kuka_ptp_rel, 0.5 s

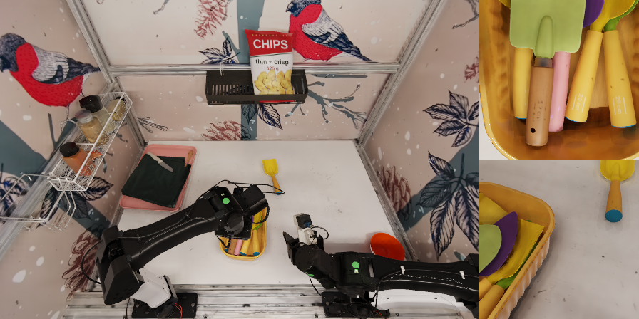R joints 79 49 30 -26 49 37, 172 -105 164, 83 30 -48, 33 -94 -1, 45. L joints -57 84 77 -72 -8 -49, 177 75 170, 21 -6 -97, -14 -99 3, 34. Camera -130 61 874, 65 0 -76, 0 -100 -1

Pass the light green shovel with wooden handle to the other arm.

R: PTP_REL {A1 -0.03, A2 0.07, A3 -0.05, A4 -0.18, A5 0.03, A6 0.01}
R: GRIP(46.3)
L: PTP_REL {A1 0.01, A2 -0.28, A3 -0.31, A4 0.26, A5 0.04, A6 -0.24}
L: GRIP(35.0)
